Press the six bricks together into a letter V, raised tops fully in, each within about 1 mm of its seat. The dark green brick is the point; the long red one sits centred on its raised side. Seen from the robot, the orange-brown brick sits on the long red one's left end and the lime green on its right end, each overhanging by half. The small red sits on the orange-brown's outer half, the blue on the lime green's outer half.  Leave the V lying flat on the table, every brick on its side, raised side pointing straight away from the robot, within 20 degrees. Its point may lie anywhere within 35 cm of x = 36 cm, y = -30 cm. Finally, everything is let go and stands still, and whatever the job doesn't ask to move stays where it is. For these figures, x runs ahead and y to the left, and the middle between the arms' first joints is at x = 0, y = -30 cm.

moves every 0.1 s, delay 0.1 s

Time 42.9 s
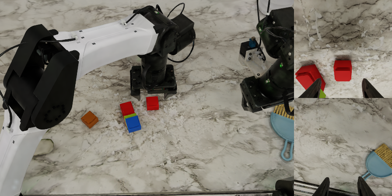C558 R558643337495599515596500530048 L500662353499600499600501506062

L500506499501499500500
L501511499
L501515498
L500516497500498500500
L500516497
L500515498
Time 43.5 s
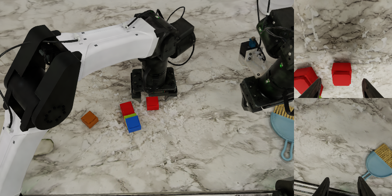C558 R558643337495599515596500530048 L500665353499600499600501507062

L500514498
L500514498
L499512498
L499509498
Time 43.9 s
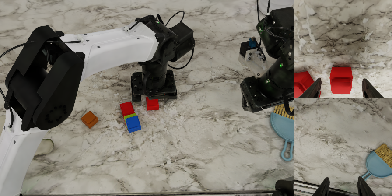C558 R558643337495599515596500530048 L500668353500600499600500509062

L499507498
L499505498
L498505498
L499504498
